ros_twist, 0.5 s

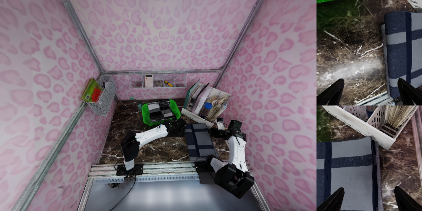R 219 -376 141, 53 9 -84, -6 -99 -14, 79. L 219 -79 137, 24 -34 -91, -15 -94 31, 88. Camera -108 66 898, 64 0 -77, -3 -100 -2

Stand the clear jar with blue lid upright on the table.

right_twist: {linear: {x: 0.028, y: 0.003, z: 0.009}, angular: {x: -0.08, y: -0.18, z: -0.08}}
right_gripper: {position: 0.080}
left_twist: {linear: {x: 0.016, y: 0.121, z: 0.003}, angular: {x: 0.05, y: -0.29, z: -0.06}}
left_gripper: {position: 0.088}
